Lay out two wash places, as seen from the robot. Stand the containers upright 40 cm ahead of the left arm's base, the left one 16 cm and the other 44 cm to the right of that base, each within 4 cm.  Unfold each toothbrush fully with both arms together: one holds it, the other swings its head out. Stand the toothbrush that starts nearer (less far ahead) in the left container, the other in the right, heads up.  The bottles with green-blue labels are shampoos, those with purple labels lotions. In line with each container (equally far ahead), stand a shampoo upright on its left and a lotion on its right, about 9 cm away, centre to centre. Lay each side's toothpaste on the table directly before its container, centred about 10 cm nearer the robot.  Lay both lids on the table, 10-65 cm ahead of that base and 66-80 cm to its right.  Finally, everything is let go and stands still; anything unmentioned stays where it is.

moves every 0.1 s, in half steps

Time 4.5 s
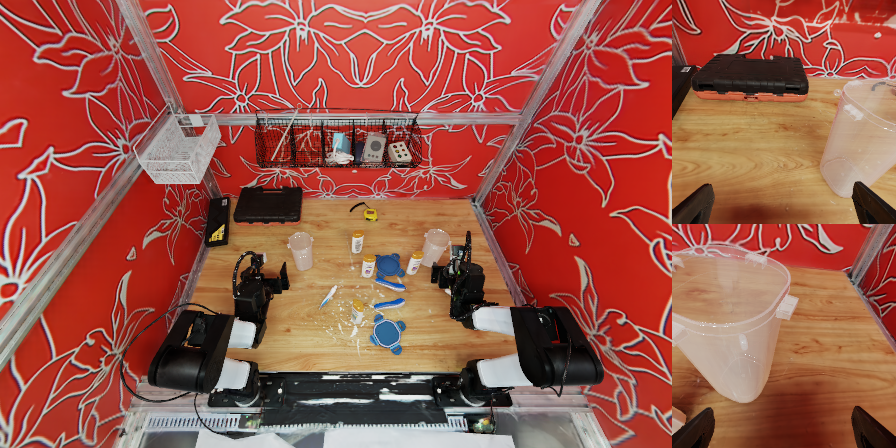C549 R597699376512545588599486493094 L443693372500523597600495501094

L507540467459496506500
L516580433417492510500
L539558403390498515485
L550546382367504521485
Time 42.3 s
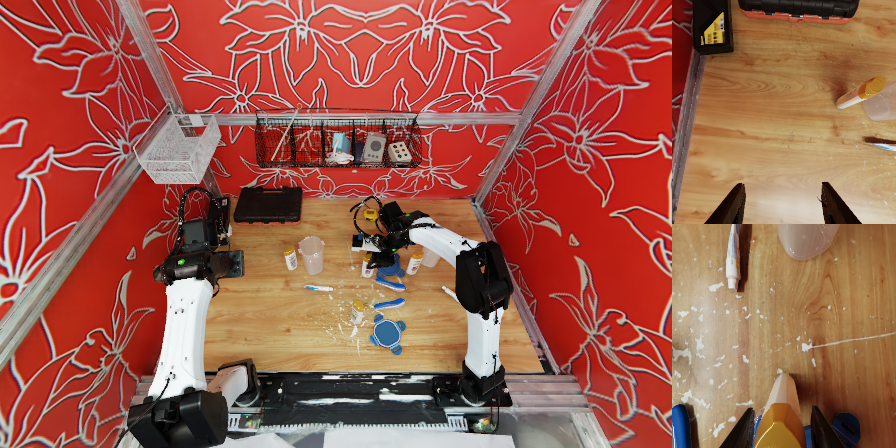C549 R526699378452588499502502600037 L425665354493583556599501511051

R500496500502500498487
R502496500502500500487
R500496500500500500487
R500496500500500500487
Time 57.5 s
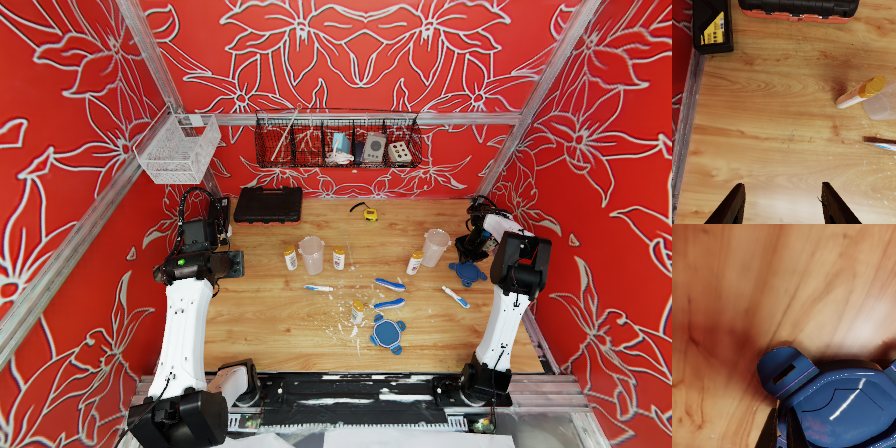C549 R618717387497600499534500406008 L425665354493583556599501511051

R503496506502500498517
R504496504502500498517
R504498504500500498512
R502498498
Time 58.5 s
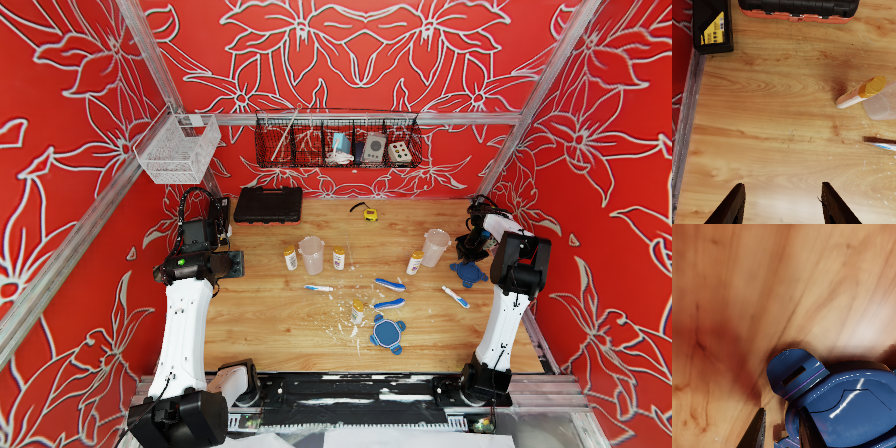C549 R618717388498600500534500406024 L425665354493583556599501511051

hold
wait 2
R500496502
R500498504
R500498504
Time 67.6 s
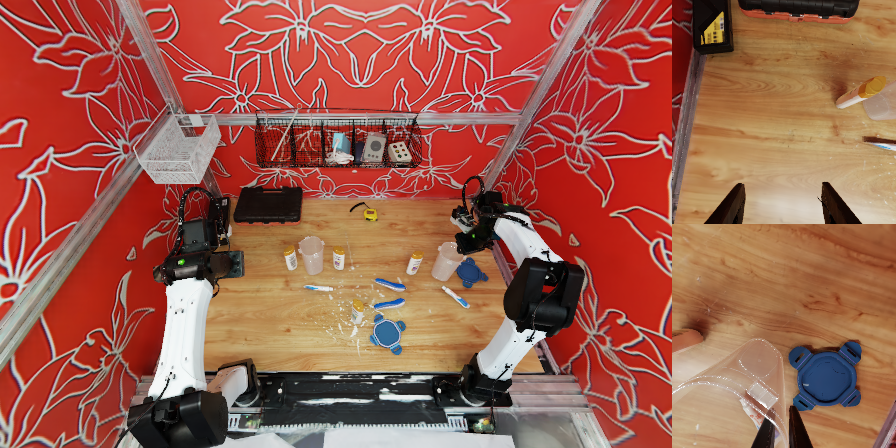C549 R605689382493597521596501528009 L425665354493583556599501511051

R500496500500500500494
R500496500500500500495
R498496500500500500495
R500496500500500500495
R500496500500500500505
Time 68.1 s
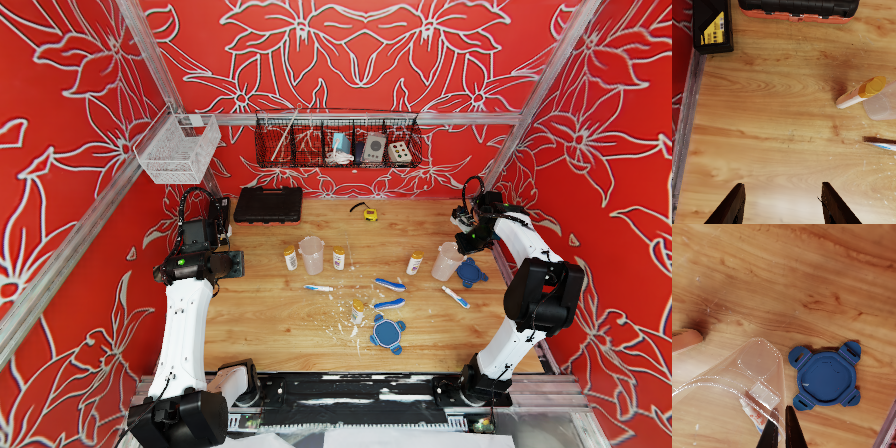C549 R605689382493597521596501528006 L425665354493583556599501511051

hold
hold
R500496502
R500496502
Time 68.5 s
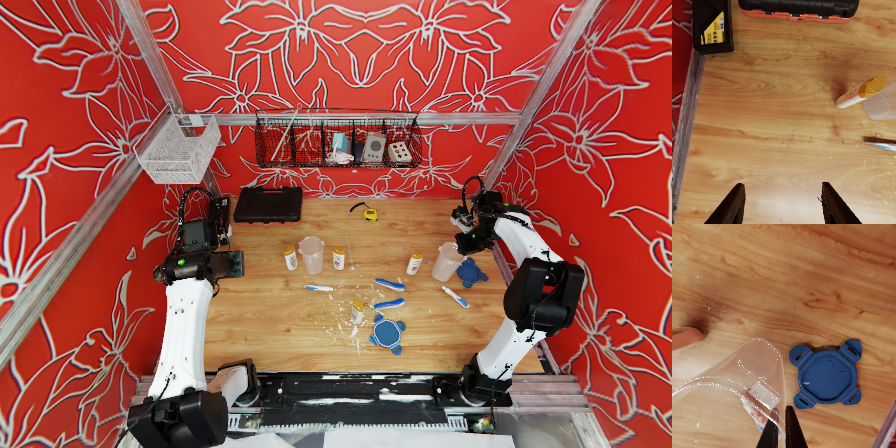C549 R605689382493598521596501528006 L425665354493583556599501511051

hold
R500498504
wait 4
R500478504502498500500
R497456506504498500500
R493412511508496499500
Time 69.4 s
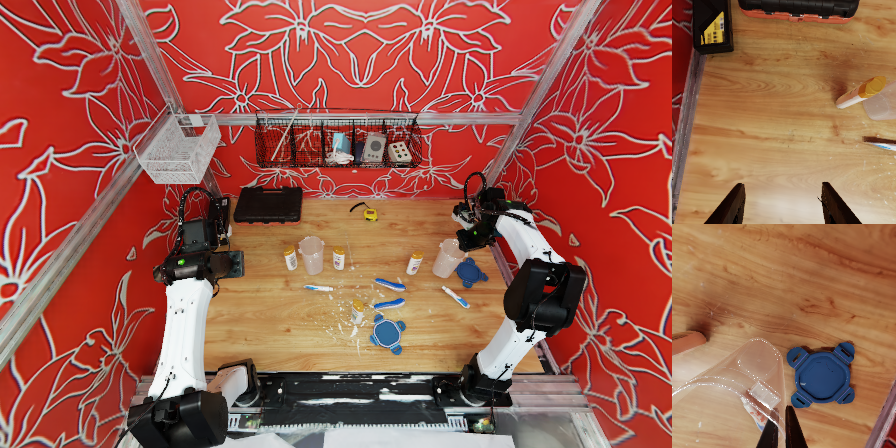C549 R605683384493597524596500528006 L425665354493583556599501511051

R485384511510494499500
R473362509514492497500
R459356506516488498500
R433382506512482499500
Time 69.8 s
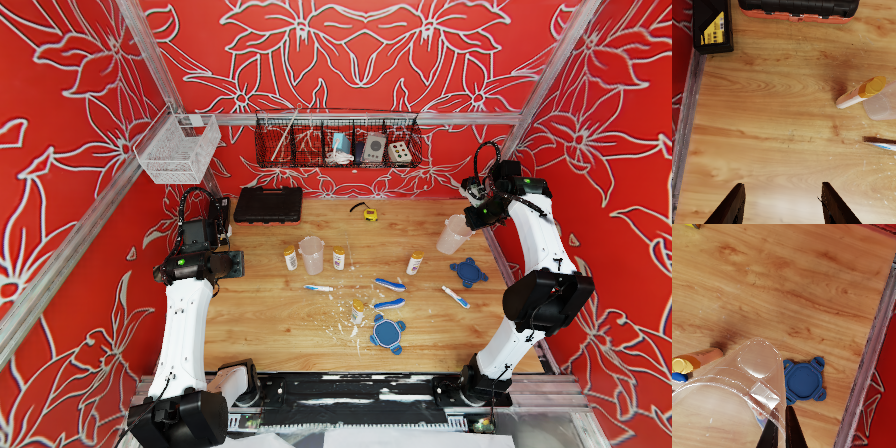C549 R602657389495592539595492530006 L425665354493583556599501511051

R417406510508480501500
R387462521500476502500
R366502531494474503500
R356546530488476503500
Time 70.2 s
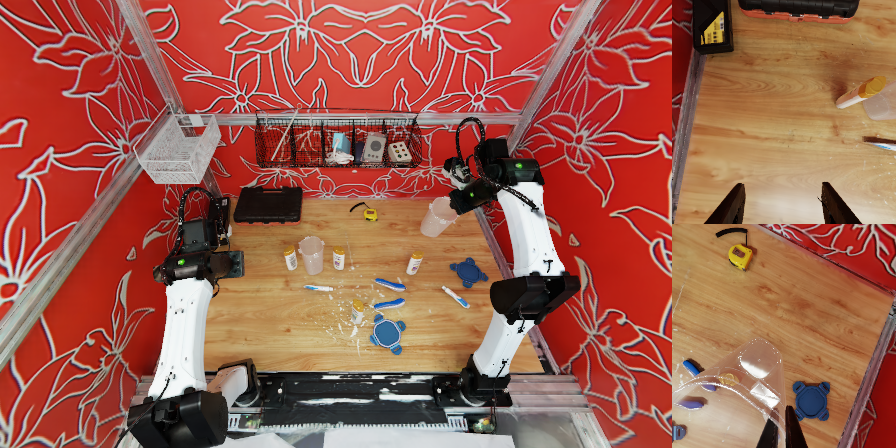C549 R584645393488589544590490543006 L425665354493583556599501511051

R360566533488482503500
R389600521478488500500
R416624518472494499500
R450646513466498495500
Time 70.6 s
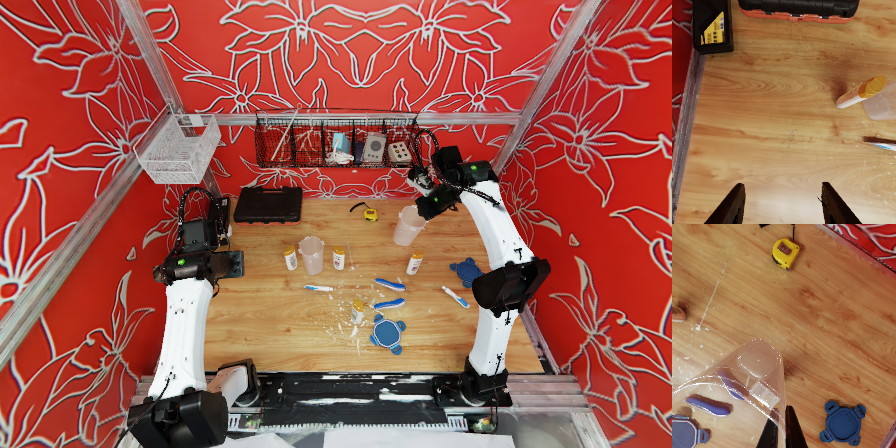C549 R565658395484593533585497552006 L425665354493583556599501511051

R467652511467500493500
R477632512476500494500
R481610512484500496500
R485582513494498499500
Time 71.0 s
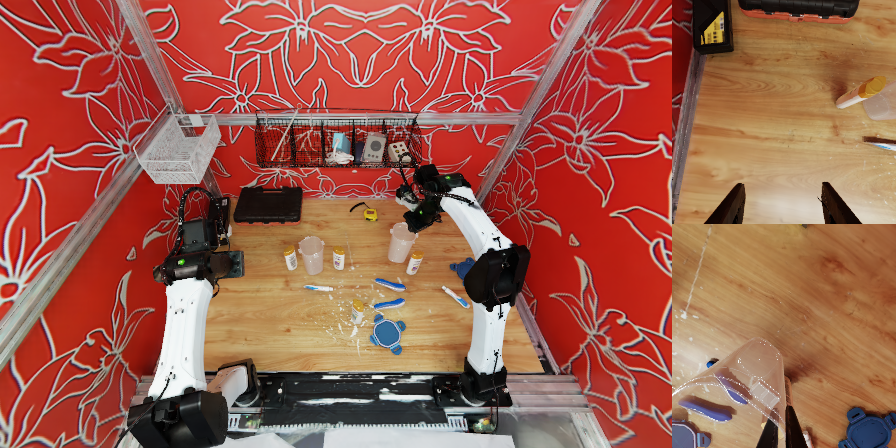C549 R563677395487597519585501552006 L425665354493583556599501511051

R487564513502498500500
R487558511
R489550509
R489532509504498500500
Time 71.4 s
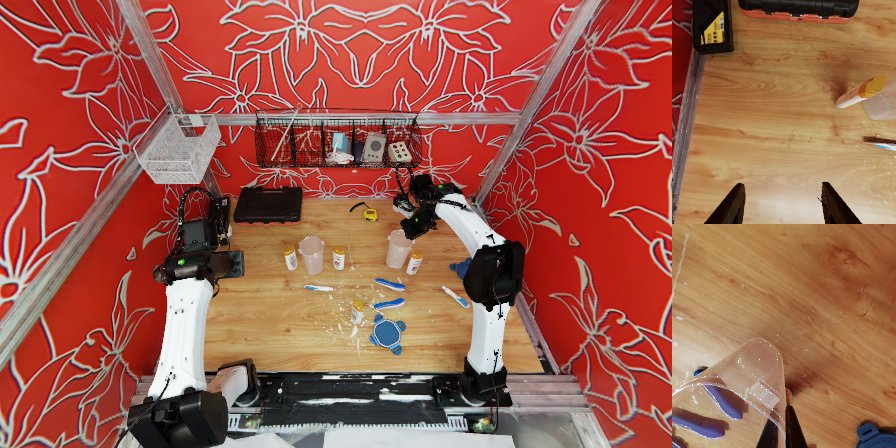C549 R562686396487598518585502552006 L425665354493583556599501511051

R489524507
R490514503
R492514499
R492510497
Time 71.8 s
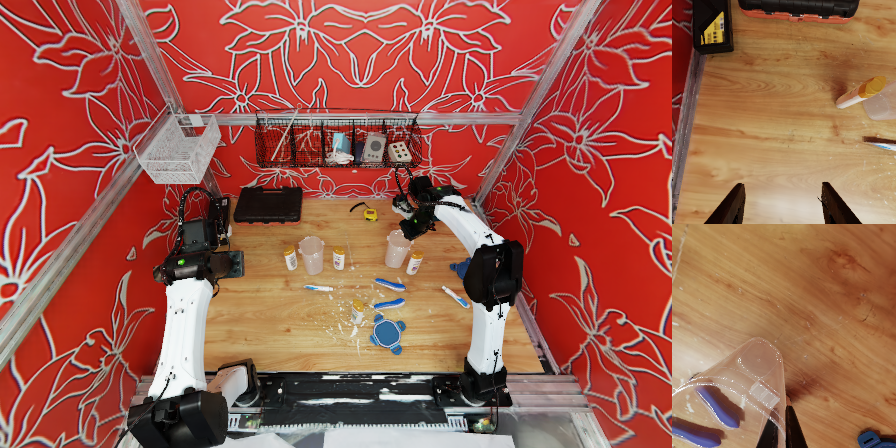C549 R562687397487597519585501552006 L425665354493583556599501511051

R492508497
R492508495498498500529
R493508493498498500529
R495508493498498500518
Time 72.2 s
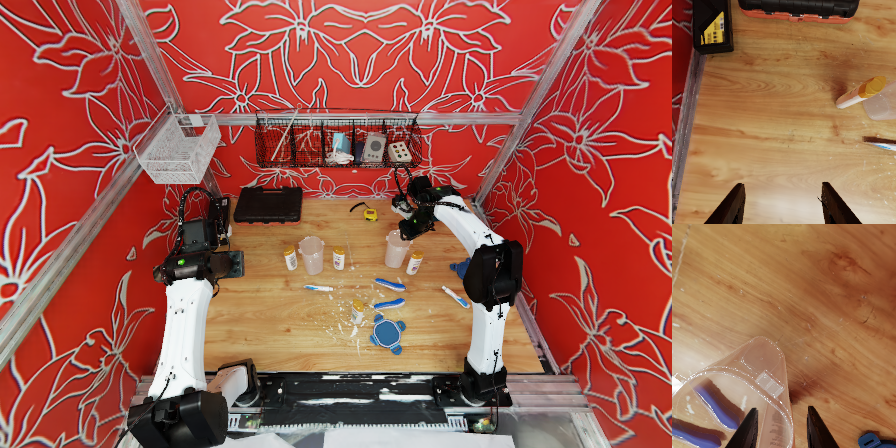C549 R561688397487597519585501552034 L425665354493583556599501511051

R496508496
R498504498
hold
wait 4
R505464488496496500500
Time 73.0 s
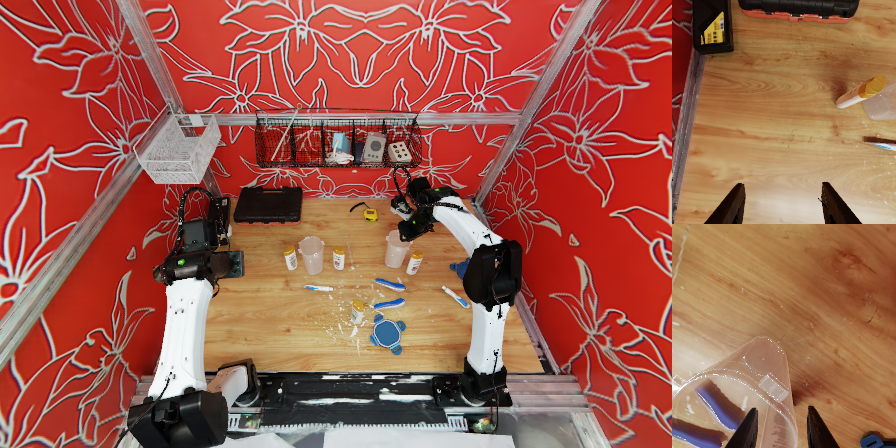C549 R561688397487597519585501553034 L425665354493583556599501511051

R508426479494492499500
R510370475506472503505
R515342469516454504505
R525372454520420506511
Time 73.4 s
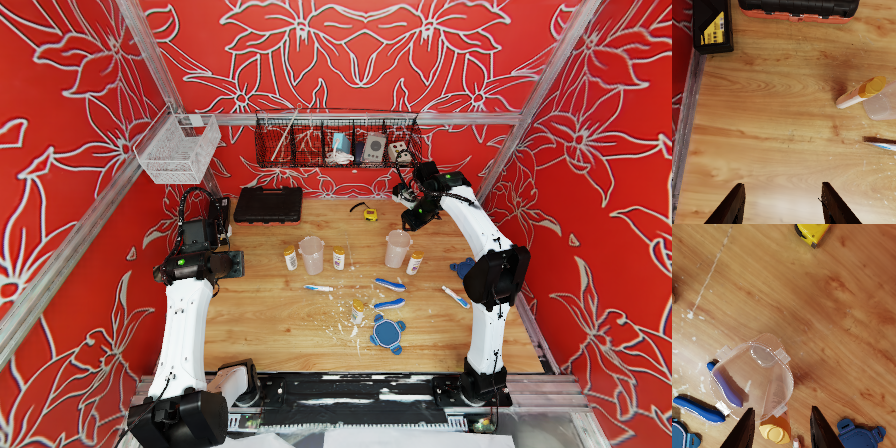C549 R561670396483596524577498564040 L425665354493583556599501511051

R531400447526396504509
R536442437524384506510
R530474437519380508506
R520532440509382513506
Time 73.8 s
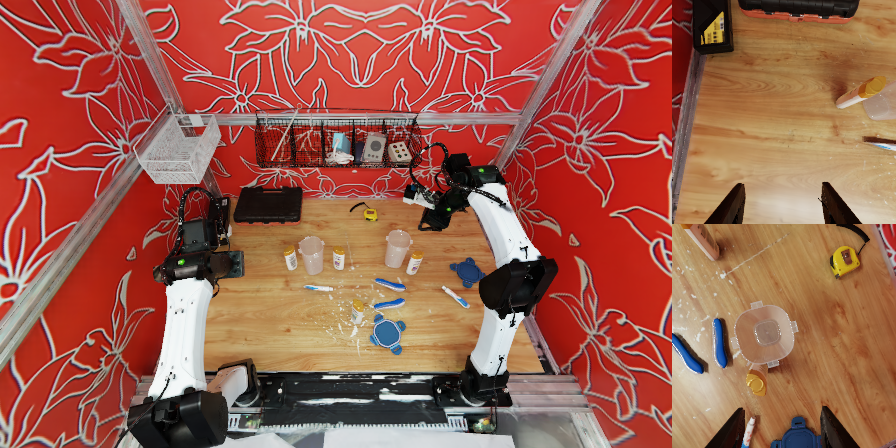C549 R567661390470593522538490592052 L425665354493583556599501511051

R515572445500384518500
R513598447496402524500
R512602455495418530500
R506588475486452523500
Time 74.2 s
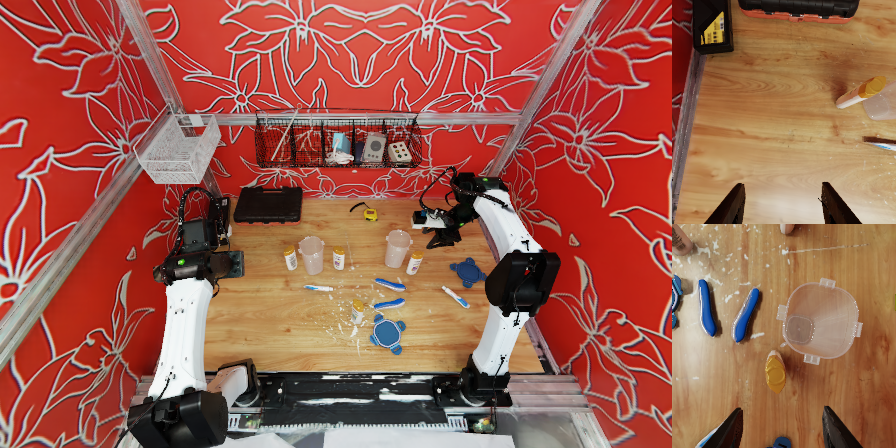C549 R571674382457590503495495600054 L425665354493583556599501511051

R504562500483482514500
R497530508487496509500
R496508504491500507500
R496498498493500507500
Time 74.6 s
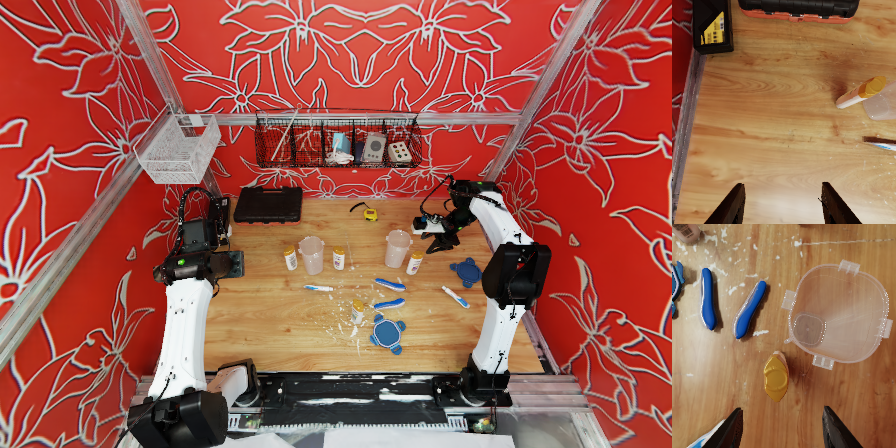C549 R572681383455589497491499600054 L425665354493583556599501511051

R496498496493500507500
R497500494491500507500
R497500494491500507500
R497502494491500505500
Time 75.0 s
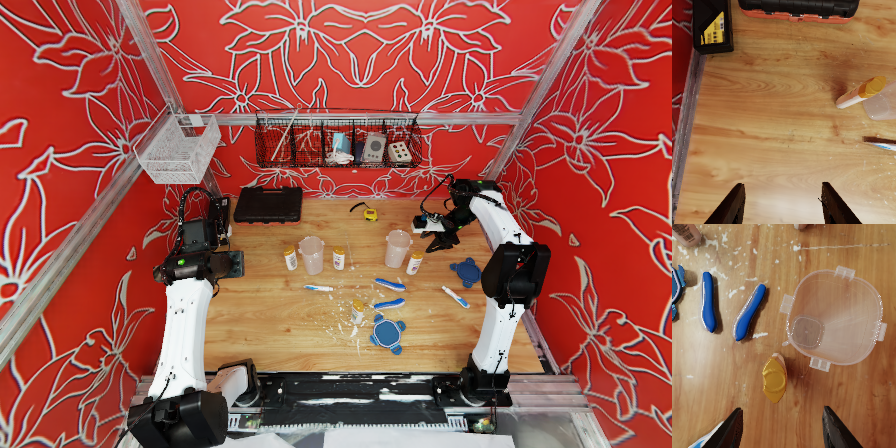C549 R571680384454589497491499600054 L425665354493583556599501511051

R499504494494500503500
R499502494
hold
hold
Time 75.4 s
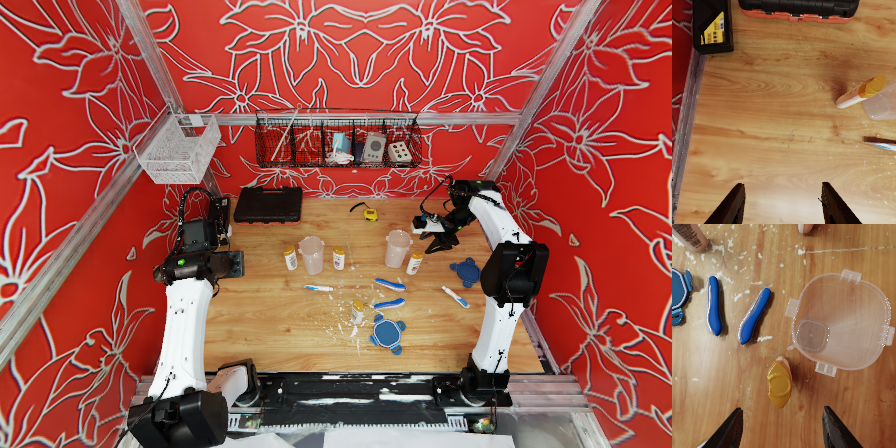C549 R571680383453588494491502600054 L425665354493583556599501511051

hold
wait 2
R496524498500492500500
R490546495502482500500
R484572496502482500500
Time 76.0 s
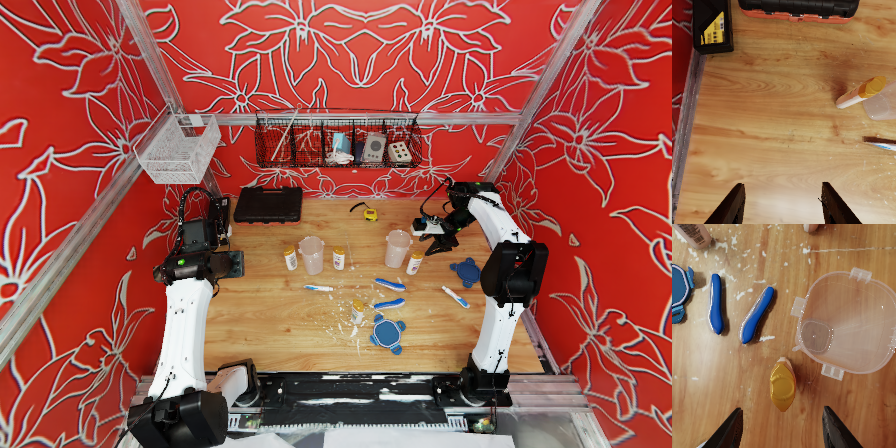C549 R571683382453588492487502599054 L425665354493583556599501511051

R482588502504482500500
R479584506506488499500
R479574508508492499500
R483554510508496499500
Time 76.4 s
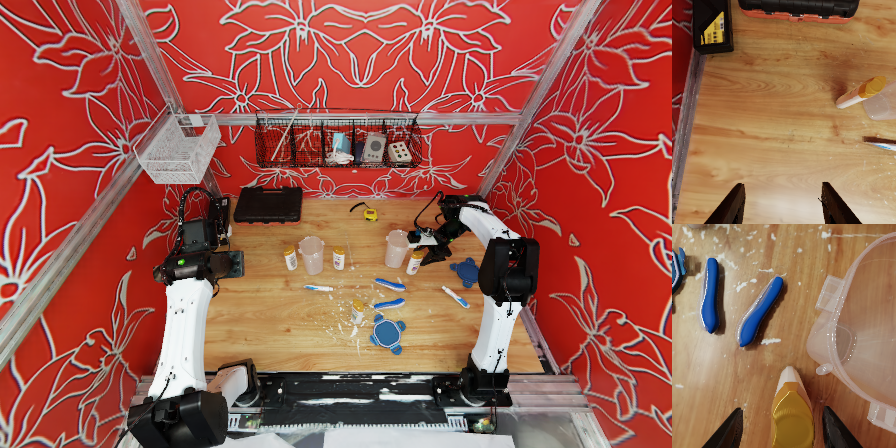C549 R569695380453587488482504598054 L425665354493583556599501511051

R489538511506498499500
R491520511506498499500
R491514505
R492512501500498498493
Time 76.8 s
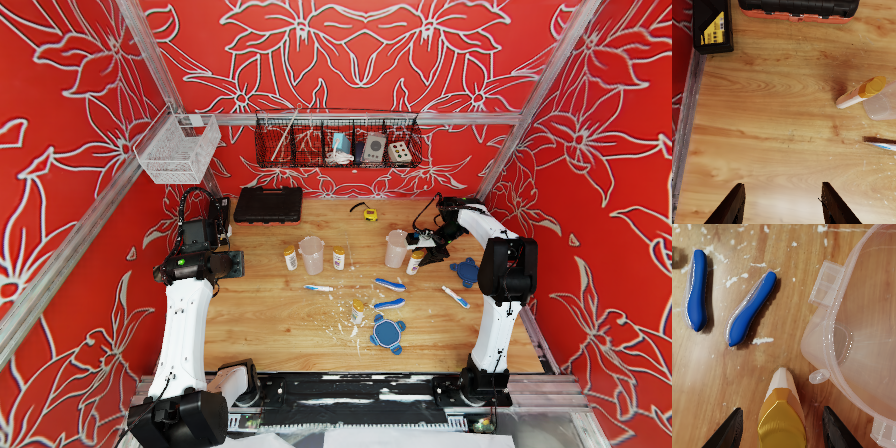C549 R568697381453588491482501598054 L425665354493583556599501511051

R492512497498498498493
R492512497498498498487
R492510497498498498487
R494510497500500498487
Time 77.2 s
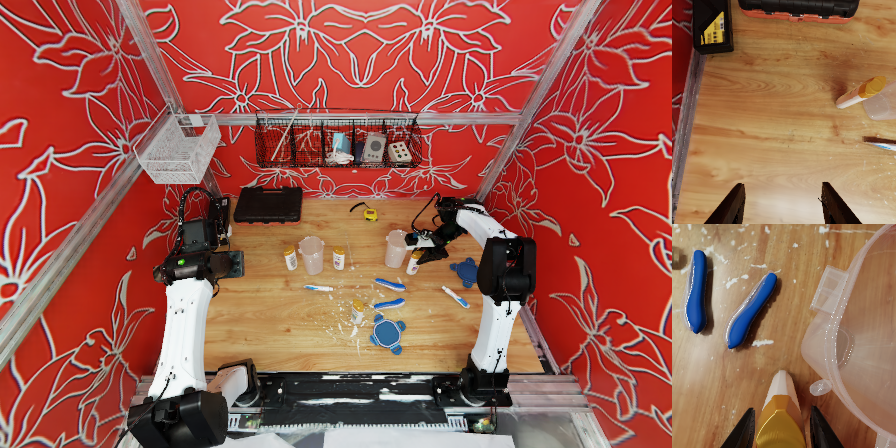C549 R567698381453588490481501598036 L425665354493583556599501511051

R498508498500500500487
R502504500500502500487
R502498504500502498487
R502498504500502498487
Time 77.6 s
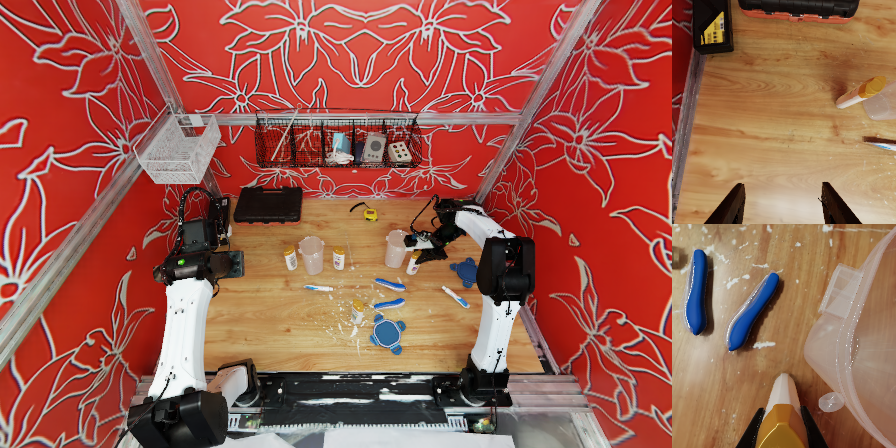C549 R567699381453588489481502598024 L425665354493583556599501511051

R502498504502500500493
R502498502502500500493
R502496502502500500493
R502498502
R502498502
R502498502
R502498502
R502498502
R502498502
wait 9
R504466500500506498490
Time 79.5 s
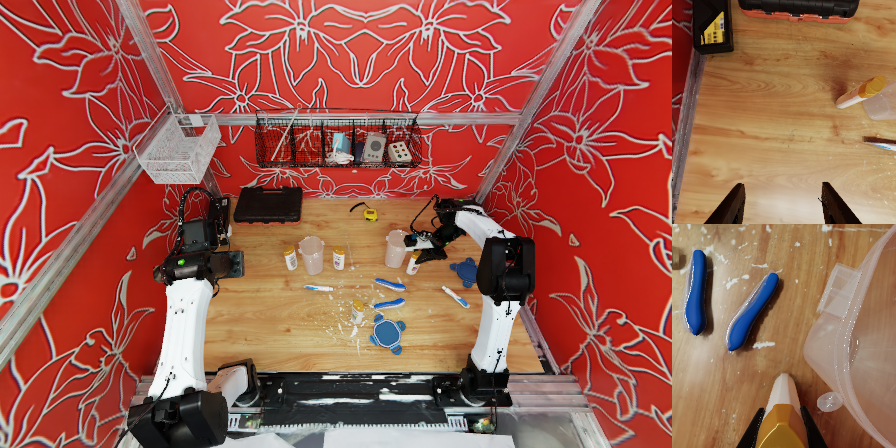C549 R567699381453588489481502598024 L425665354493583556599501511051

R508434499498512496490
R519392508495538491490
R531362507489564487490
R539370532505590494490
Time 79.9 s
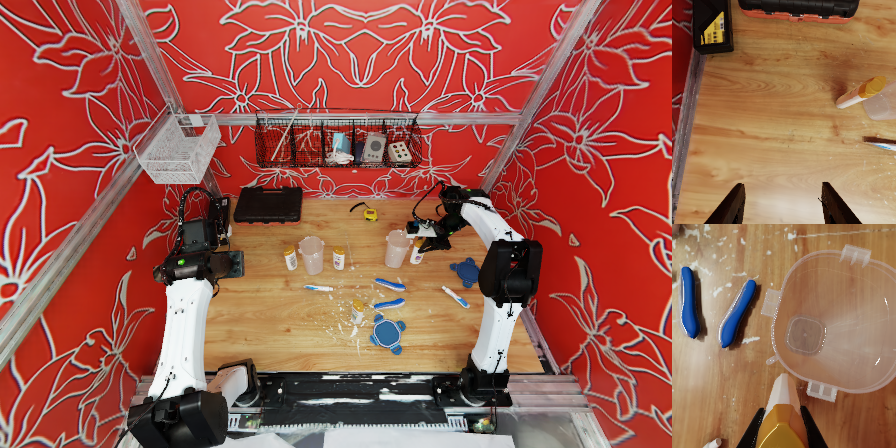C549 R570686386456590500498499600024 L425665354493583556599501511051

R543396554522606504490
R530456559521610508490
R517504570515610511490
R506560561500590516490
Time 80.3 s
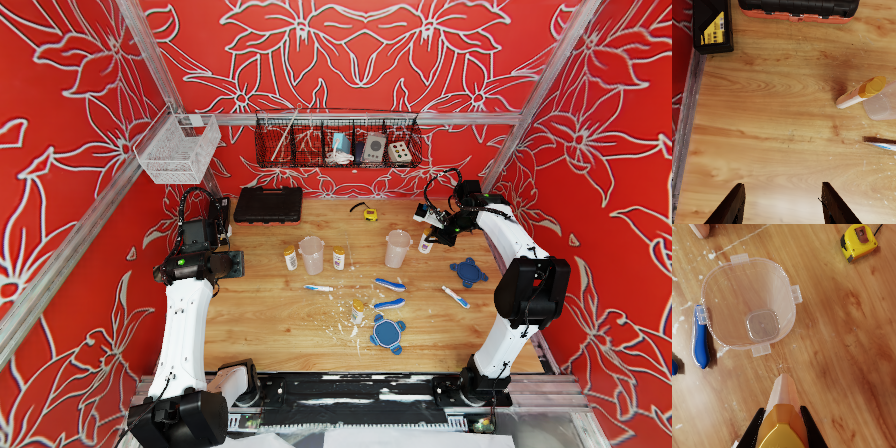C549 R576680391462588527547494588024 L425665354493583556599501511051

R499592548492570519490
R496584522493540513490
R495570510495518506490
R495554508
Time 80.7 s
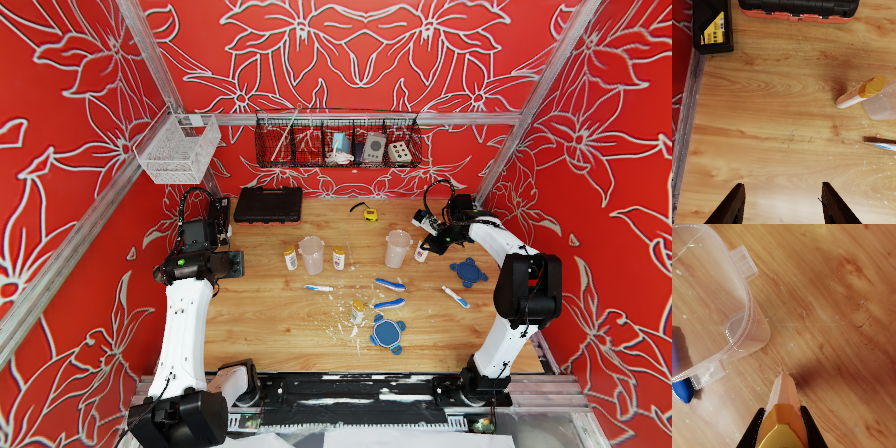C549 R576693392463588529565501576024 L425665354493583556599501511051

R493546505500500500490
R493536505
R493528507
R493520505
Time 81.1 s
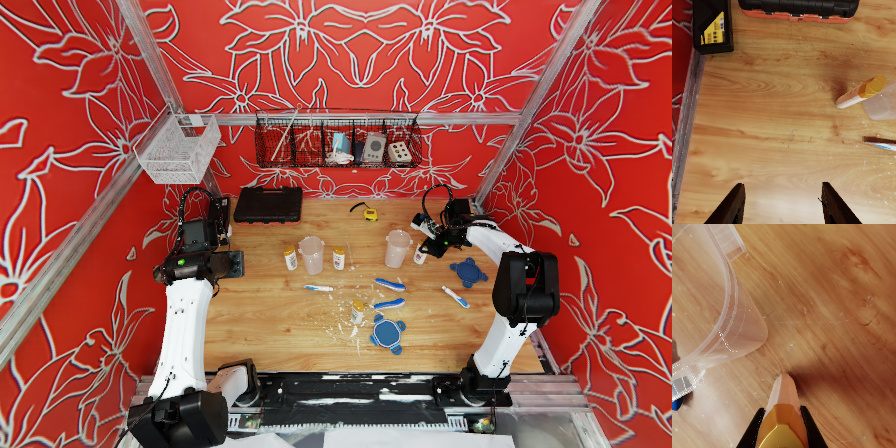C549 R576697392463588530565501576024 L425665354493583556599501511051

R494516503
R494514501
R494514499
R494514497
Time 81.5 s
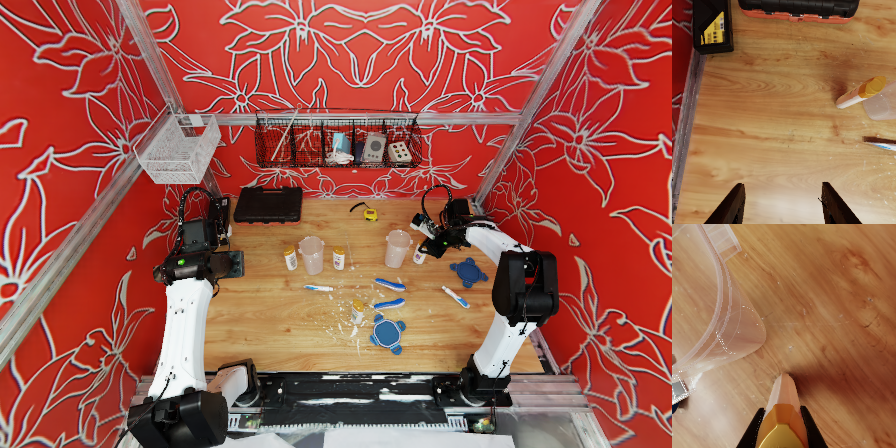C549 R576698392463588530564501576024 L425665354493583556599501511051

R496508498
R498502500500500500528
R500500500500500500528
R500500500500500500519
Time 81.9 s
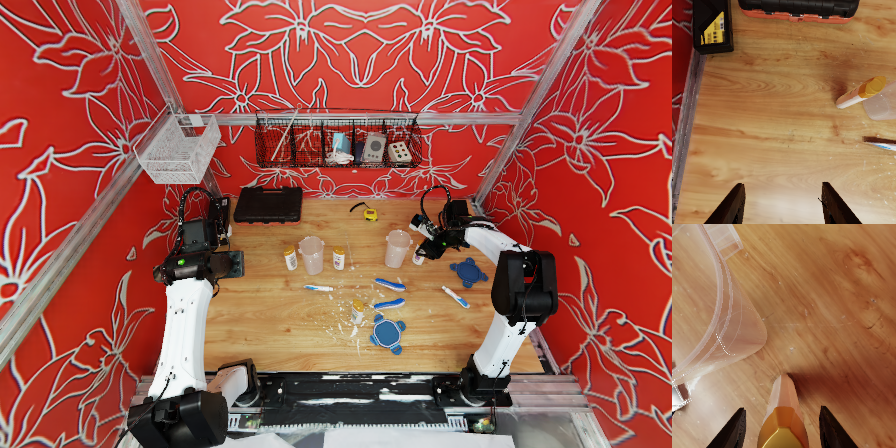C549 R575699392463588530564501577050 L425665354493583556599501511051

hold
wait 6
R505452486 L533500509493530505500
R508404475 L565500516487562511500
R519352466498506500500 L596498523483590514500
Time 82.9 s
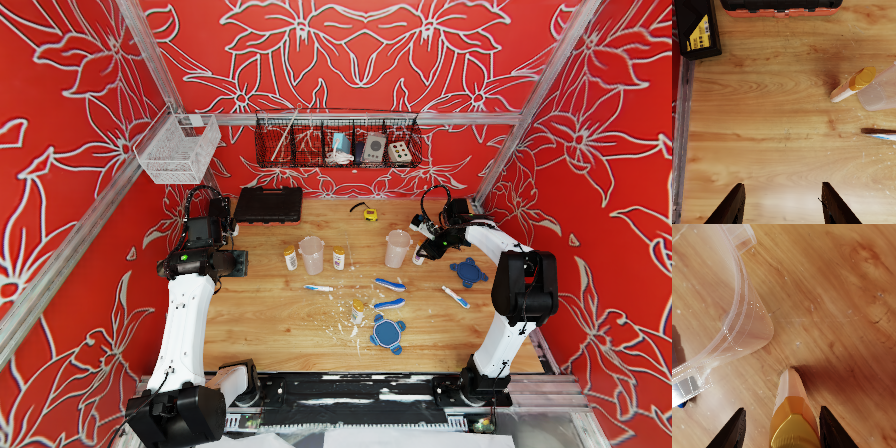C549 R575696391463589527564504577051 L430665356499585553600504496051

R532310463502512498500 L616494523481606514500
R551304451504532496500 L623494512483610514500
R572322437502554496500 L624496504485612513500
R587362414498574498500 L623500492487610511500
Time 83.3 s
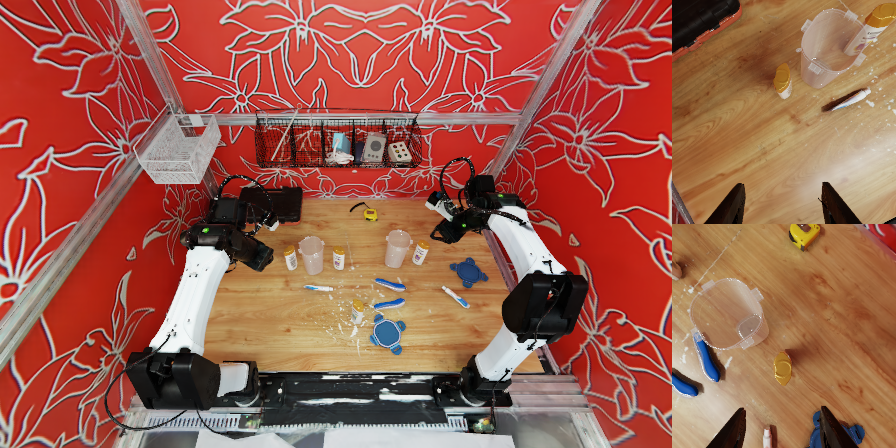C549 R582667386469587537575499566051 L449664361518589541583509445051

R592382404502586500500 L622500488487610509500
R597426389506596503500 L625500478487610505500
R598462381510604505500 L625500472490610503500
R592506378511602507500 L626502462490610499500
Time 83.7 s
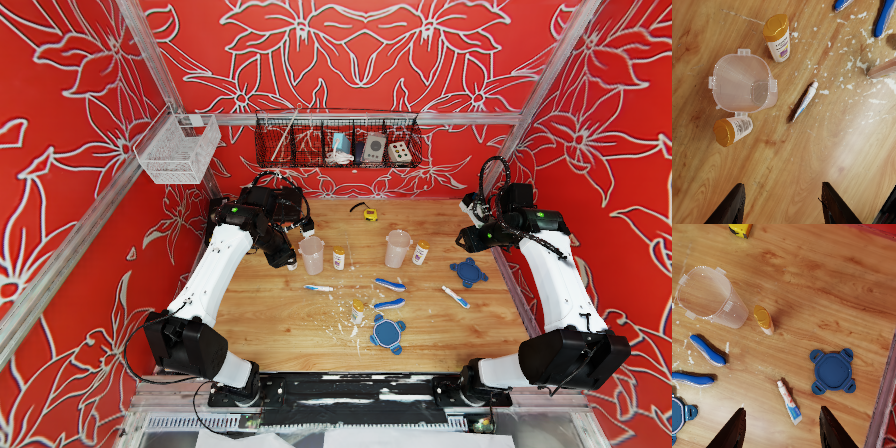C549 R595657367487587548596499527051 L469664362532592524542509409051

R587518394519598508500 L627504454490610497500
R567516426522576504500 L624512446490610495500
R551508453522554500500 L622520439491610493500
R531498491514528497500 L620534427489610489500
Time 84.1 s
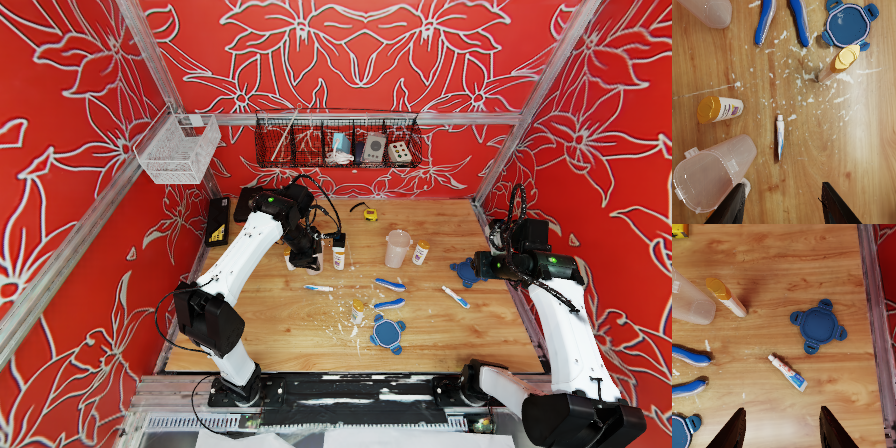C549 R602663352502585553600502494051 L490666357539592503488508401051

R519500512506510499500 L618542421489610487500
R514492517504504496500 L613552412485606485500
R513488515506502497500 L607556410485602485500
R511480511511502495500 L586552418481582486500
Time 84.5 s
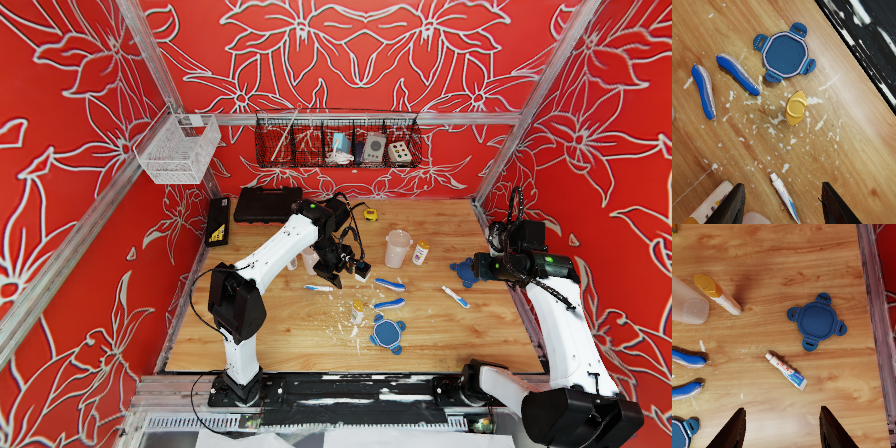C549 R603666353502586551600502492051 L509676346537590478440505420051

R511476509511502495500 L567548430479566492500
R511476509511502495500 L536532455480536496500
R511478509510502497500 L516522475484514500500
R511478509510502497500 L502508482486502501500
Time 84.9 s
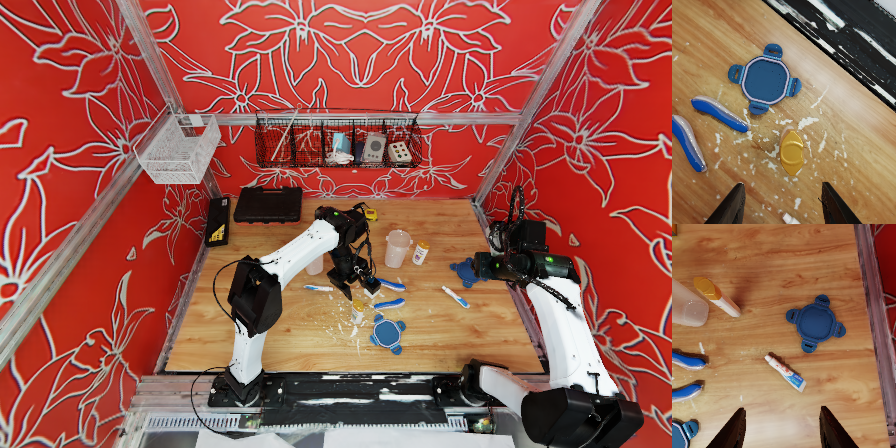C549 R603666353503586551600502491051 L516682340533589468425504433051

R507480507508502497500 L500502484486500501500
R504482504506500497500 L500504484486500501500
R500488502 L500502484486500501500
R500496500 L500502484486500501500
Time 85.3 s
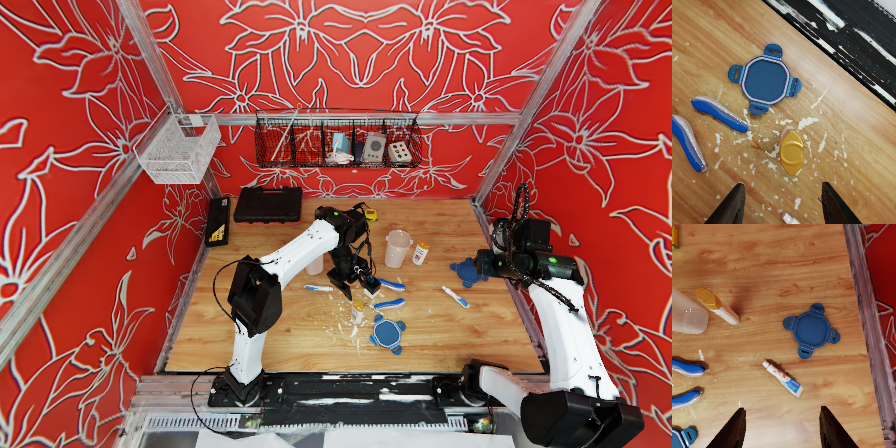C549 R605663354504584555599501490051 L516682340533588467425503433051

L500502484486500501500
L497502486488500501500
L497500488492500501500
L497498494
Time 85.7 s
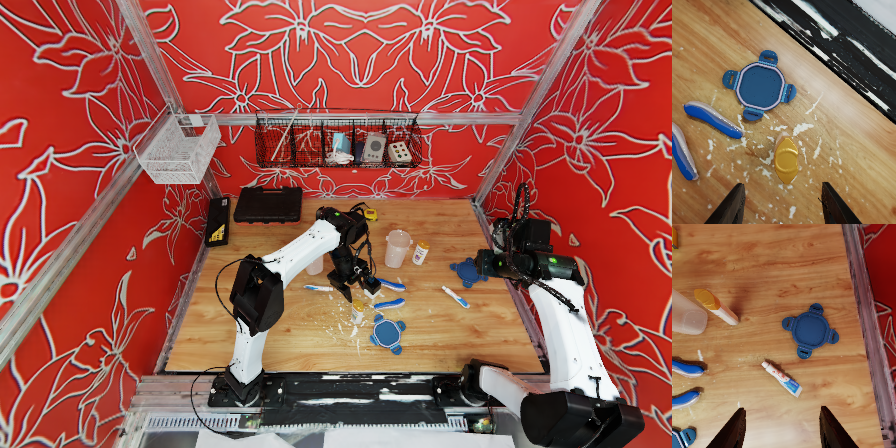C549 R605663354505584555599501490051 L516682339533587463426500433051

L498498496
hold
hold
hold
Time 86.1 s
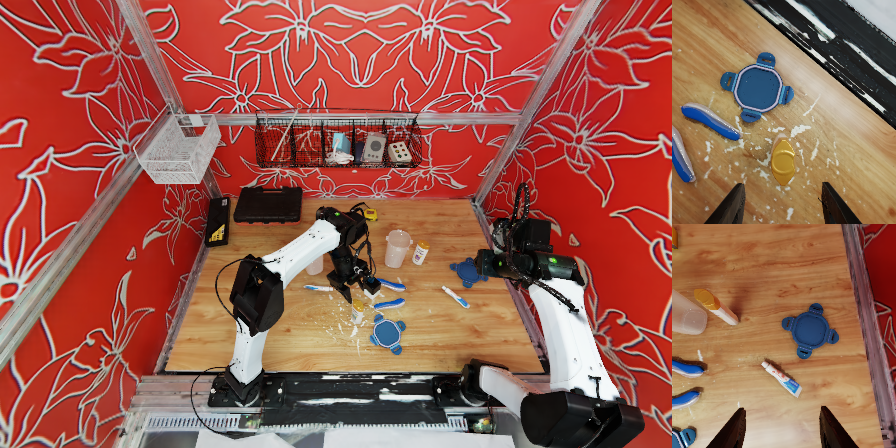C549 R605663354505584555599501490051 L516682338533586462426499433051

hold
L506524499502502498500
L510546497502506498500
L515572495504506498500
L519586494506506497500
L519584494504504496500
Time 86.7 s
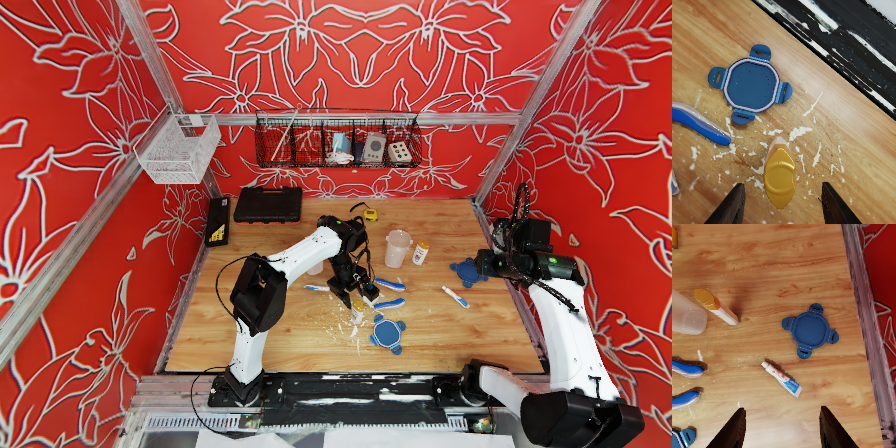C549 R605663354505584555599501490051 L516692337532586461425498434051

L519576494504502496500
L516556498
L512542497
L510526499502500498500
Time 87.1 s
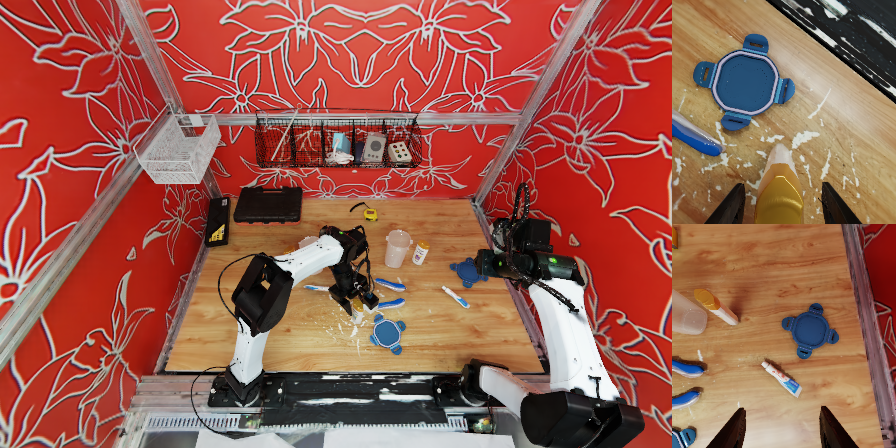C549 R605663354505584555599501490051 L517699336532586461424500435051

L508516499
L506512497500500500493
L506510497500500500493
L507508495500500500487
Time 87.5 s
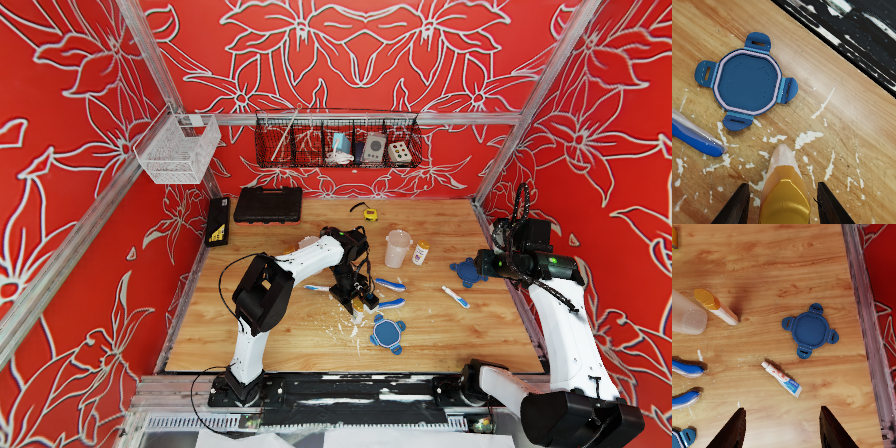C549 R605663354505584555599501490051 L517700336533586462424500436043

L505508494500500502487
L501508494500500502487
L498506496500498502487
L496504500500498502487
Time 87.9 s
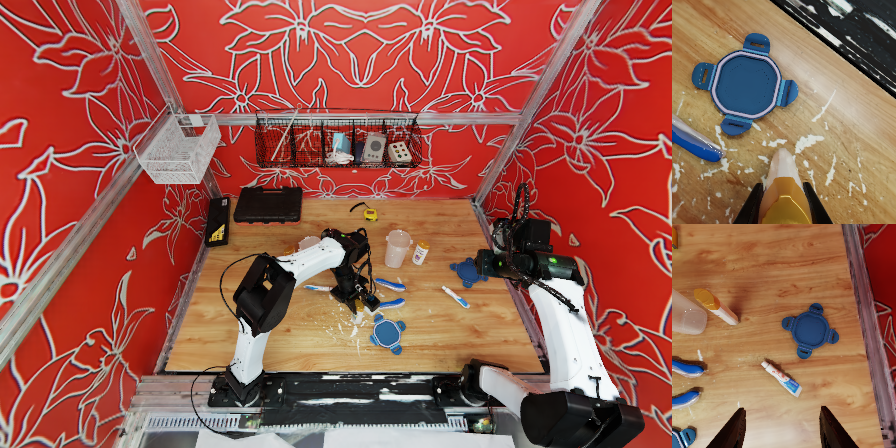C549 R605663354505584555599501490051 L518701336532586462423500436026

L498500502500498500487
L498500502500500500487
L498500502500500500493
L498500502500500500493
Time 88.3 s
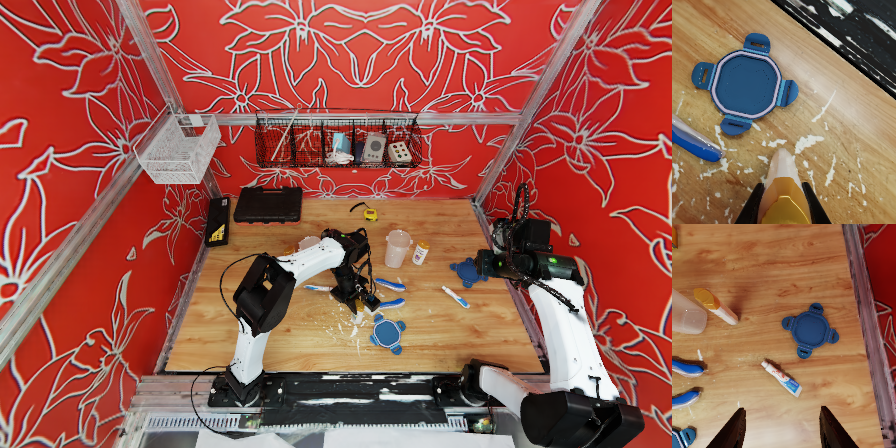C549 R605663354505584555599501490051 L518701336532586462424500435024

L500498500500500500493
L500500500
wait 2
L501482506502494502490
L505466513502488504490
L514440540505464511490
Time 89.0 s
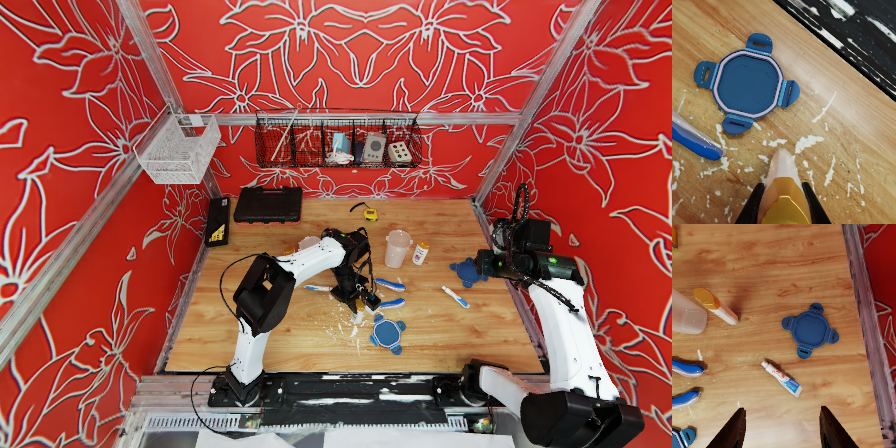C549 R605663354505584555599501490051 L518699336533587462426499433024

L524416567508440517490
L531408593508414519490
L528412605504396518490
L522436609500388516490
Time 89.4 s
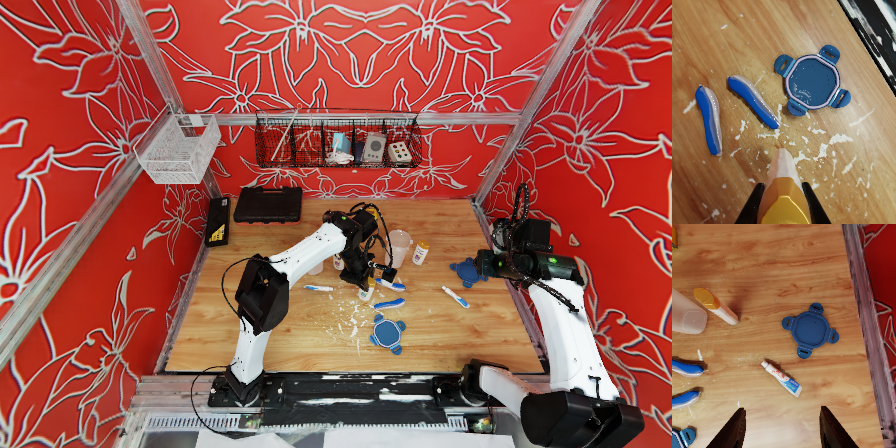C549 R605663354505584555599501490051 L525685350539590481456501410024

L517450614499386512490
L522470627500388502490
L528480643505390494490
L531496660507398487490
